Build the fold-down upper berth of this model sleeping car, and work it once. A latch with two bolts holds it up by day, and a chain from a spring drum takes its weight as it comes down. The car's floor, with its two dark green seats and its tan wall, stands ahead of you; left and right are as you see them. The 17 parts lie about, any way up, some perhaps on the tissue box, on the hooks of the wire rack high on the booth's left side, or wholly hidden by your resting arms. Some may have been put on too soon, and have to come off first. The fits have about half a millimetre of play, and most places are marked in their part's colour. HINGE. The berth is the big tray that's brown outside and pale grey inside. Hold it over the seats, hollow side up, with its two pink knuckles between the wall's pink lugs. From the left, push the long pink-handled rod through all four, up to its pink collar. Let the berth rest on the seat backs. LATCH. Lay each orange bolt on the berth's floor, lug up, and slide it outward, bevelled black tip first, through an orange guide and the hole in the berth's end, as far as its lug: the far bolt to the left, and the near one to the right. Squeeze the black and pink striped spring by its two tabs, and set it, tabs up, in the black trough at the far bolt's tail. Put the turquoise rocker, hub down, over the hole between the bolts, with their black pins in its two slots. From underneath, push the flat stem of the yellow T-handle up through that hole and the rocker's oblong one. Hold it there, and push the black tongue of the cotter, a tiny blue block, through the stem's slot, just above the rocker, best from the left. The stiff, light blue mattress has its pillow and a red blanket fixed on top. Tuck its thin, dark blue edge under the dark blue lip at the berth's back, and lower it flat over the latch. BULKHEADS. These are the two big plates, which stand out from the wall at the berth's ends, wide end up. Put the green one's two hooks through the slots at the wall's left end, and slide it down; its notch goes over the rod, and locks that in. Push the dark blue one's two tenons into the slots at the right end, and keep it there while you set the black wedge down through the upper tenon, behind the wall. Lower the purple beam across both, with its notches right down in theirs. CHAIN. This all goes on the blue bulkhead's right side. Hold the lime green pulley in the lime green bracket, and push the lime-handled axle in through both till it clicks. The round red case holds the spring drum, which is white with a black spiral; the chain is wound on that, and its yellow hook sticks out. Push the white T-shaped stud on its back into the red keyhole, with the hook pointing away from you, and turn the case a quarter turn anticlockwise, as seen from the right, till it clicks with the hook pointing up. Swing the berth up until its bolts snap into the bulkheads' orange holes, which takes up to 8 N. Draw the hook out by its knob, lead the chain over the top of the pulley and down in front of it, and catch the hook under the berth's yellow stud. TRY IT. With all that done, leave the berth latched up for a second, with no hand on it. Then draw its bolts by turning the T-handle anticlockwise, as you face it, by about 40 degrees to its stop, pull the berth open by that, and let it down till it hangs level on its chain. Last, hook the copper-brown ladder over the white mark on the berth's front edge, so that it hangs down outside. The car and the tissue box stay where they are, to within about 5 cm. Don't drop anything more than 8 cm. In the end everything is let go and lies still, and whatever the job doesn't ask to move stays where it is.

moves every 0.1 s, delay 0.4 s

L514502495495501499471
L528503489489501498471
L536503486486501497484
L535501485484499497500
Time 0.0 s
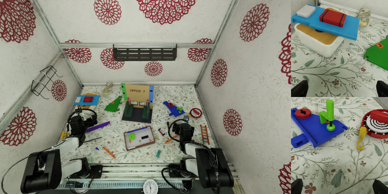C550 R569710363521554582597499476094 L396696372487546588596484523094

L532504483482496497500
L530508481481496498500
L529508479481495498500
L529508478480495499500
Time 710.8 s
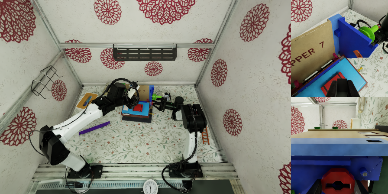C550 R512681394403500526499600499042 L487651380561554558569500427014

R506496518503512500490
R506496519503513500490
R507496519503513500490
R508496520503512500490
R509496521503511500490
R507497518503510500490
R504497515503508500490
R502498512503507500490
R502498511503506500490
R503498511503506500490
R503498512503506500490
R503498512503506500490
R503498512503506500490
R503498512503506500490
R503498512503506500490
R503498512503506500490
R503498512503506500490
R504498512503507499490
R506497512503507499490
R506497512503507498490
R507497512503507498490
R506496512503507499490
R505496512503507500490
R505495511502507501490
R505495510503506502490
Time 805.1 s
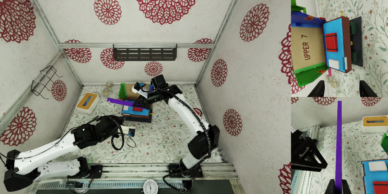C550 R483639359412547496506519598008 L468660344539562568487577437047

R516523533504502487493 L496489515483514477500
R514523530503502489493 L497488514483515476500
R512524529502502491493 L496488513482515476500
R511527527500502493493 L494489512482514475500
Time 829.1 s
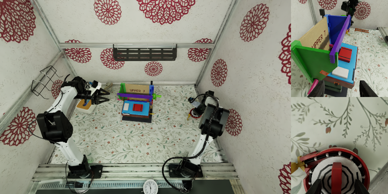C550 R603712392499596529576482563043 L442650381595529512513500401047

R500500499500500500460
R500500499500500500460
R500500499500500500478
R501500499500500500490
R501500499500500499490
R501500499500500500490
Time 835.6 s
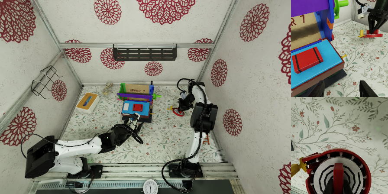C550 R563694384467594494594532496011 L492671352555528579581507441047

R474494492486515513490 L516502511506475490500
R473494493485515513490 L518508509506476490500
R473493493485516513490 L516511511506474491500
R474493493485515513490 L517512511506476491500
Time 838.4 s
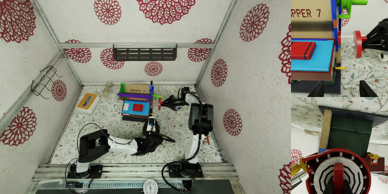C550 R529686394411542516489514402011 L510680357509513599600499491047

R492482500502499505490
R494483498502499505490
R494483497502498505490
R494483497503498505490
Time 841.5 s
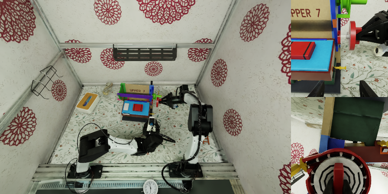C550 R525681395408537516487512402011 L510680357509513599600500491047

R491493499495498504490
R493494500496499503490
R495495499497499503490
R496494500498499503490
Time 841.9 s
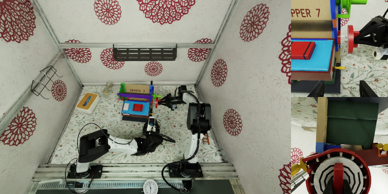C550 R524683395408537512489505401011 L510680357509513599600500491047

R497494500499499503490
R497494500499499503490
R497495501
R497495501
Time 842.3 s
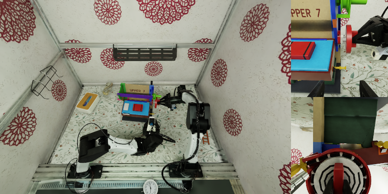C550 R523683395407536511489502401011 L510680357509513599600500491047

R498497501
R499498499
R499499499
hold
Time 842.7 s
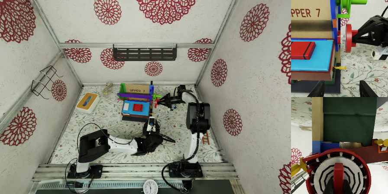C550 R522682395407535510490501401011 L510680357509513599600500491047

hold
hold
R499499501
R497498501502500500490
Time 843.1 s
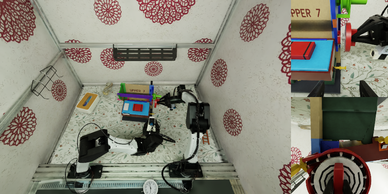C550 R522681395406534510490501400011 L510680357509513599600500491047

R497498501
R497499501
R498500500
R498500499
R498500499
R498500498501500500490
R498499499
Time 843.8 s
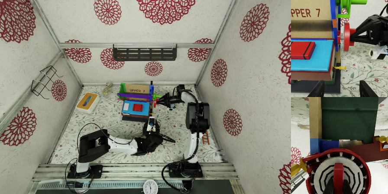C550 R521681395406534509490500400011 L510680357509513599600500491047

R498499499500500499490
R497498499
R497498500499500500490
R497499500
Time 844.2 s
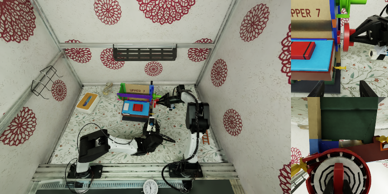C550 R520681395406533509490499401011 L510680357509513599600500491047

R497499501
R497500501
R496500501
R496500501503499499490
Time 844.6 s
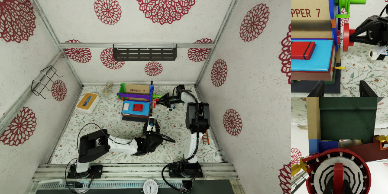C550 R520681395406533509490498401011 L510680357509513599600500491047

R496499500504499499490
R496499500504499499490
R496499500504499499490
R496499500504499499490
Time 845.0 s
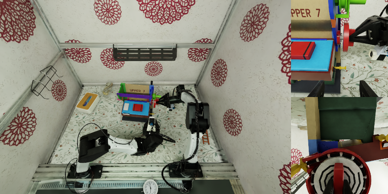C550 R520681395406533509489497401011 L510680357509513599600500491047

R496499500504499499490
R496499501504499499490
R496499501504499499490
R496499501504499499490
R496499501504499499490
R499499501503499499490
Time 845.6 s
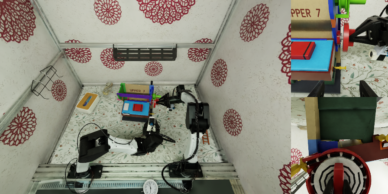C550 R520681395406533509489497401011 L510680357509513599600500491047

R502499501502500499490
R504499500501500499490
R506499500500500500490
R506498500501500498490
R505497500502500497490
R505498500502500497490
R505499501502500497490
R505499501502500497490
R505499502502500497490
R505500501
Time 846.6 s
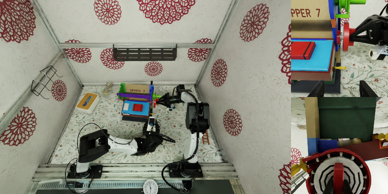C550 R520681395406533508490497401011 L510680357509513599600500491047

R504500501
R503501501
R502502501
R502502501
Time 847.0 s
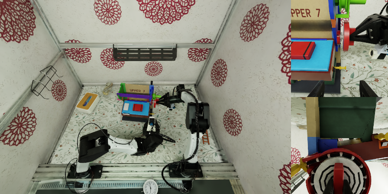C550 R520680395406534508491499400011 L510680357509513599600500491047

R502503501
R502502501
R502502501
R501501501
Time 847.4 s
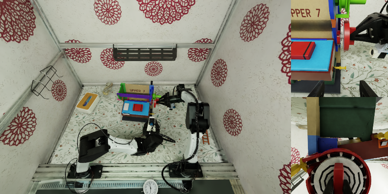C550 R520680395407535508492500400011 L510680357509513599600500491047

hold
hold
hold
hold
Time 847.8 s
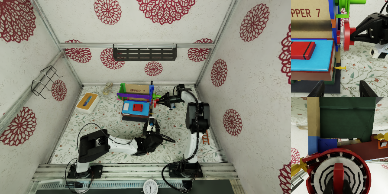C550 R521680395407535508491500400011 L510680357509513599600500491047

hold
hold
hold
hold
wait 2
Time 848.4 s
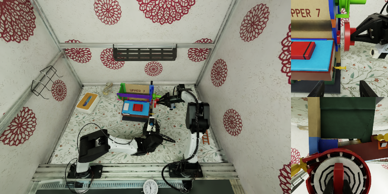C550 R521680395407535508491500400011 L510680357509513599600500491047

hold
hold
hold
hold
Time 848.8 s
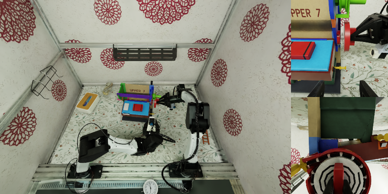C550 R521680395407535508491500400011 L510680357509513599600500491047

hold
hold
hold
hold
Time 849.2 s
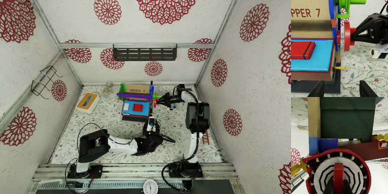C550 R521680395407535508491500400011 L510680357509513599600500491047

hold
hold
hold
hold
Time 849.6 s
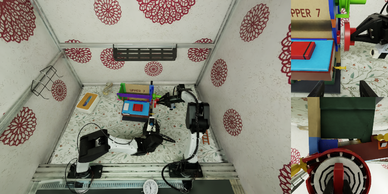C550 R521680395407535508491500400011 L510680357509513599600500491047

hold
hold
hold
hold
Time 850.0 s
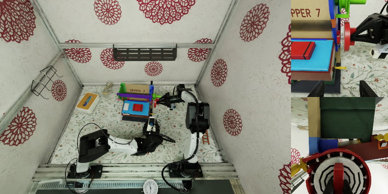C550 R521680395407535508491500400011 L510680357509513599600500491047

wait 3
R500500500
R499501500
hold
hold
R499501500499500500490
R498501500
R498501499
R498501500
hold
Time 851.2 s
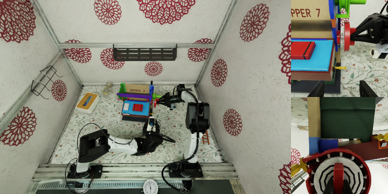C550 R521680395407535508491499400011 L510680357509513599600500491047

hold
R499502500
R499501500
hold
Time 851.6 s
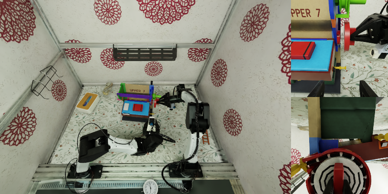C550 R521680395407535508491499400011 L510680357509513599600500491047

hold
R499501498
R499501498
R499502498
R498502499
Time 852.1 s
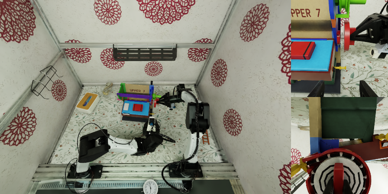C550 R521680395407535509490499400011 L510680357509513599600500491047

R498501499
hold
R499499500
hold
R499500499
hold
